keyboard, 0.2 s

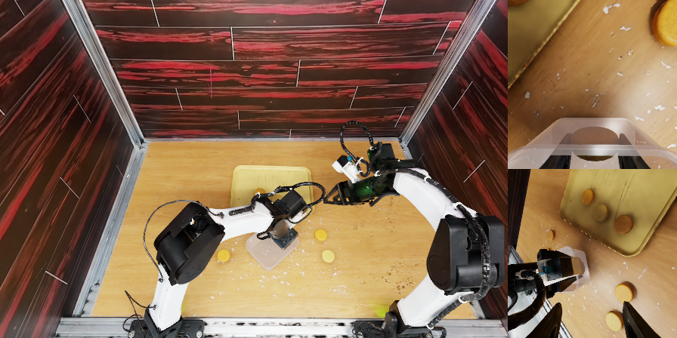R 230 724 453, -69 71 13, 70 60 39, 57. L 85 852 394, 22 96 20, 67 0 -75, 41. Camera 885, -1 78 62, 100 1 0

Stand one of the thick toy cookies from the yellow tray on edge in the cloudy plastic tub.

L> d1 r1 x5
